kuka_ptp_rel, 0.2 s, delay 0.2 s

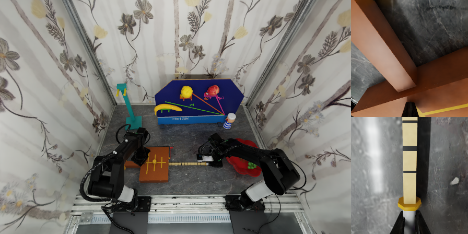R joints 28 90 47 -42 -12 -61, 213 -149 30, -3 22 -98, 100 0 -3, 13. L joints -8 86 52 -61 5 -69, 214 263 64, -10 -5 -99, 86 -51 -6, 0. Camera -119 86 912, 63 -2 -78, -1 -100 1

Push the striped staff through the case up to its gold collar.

R: PTP_REL {A1 0.93, A2 0.53, A3 0.56, A4 0.17, A5 0.12, A6 0.94}
R: GRIP(0.0)
L: PTP_REL {A1 0.07, A2 0.09, A3 0.14, A4 -0.06, A5 -0.01, A6 0.07}
L: GRIP(0.4)
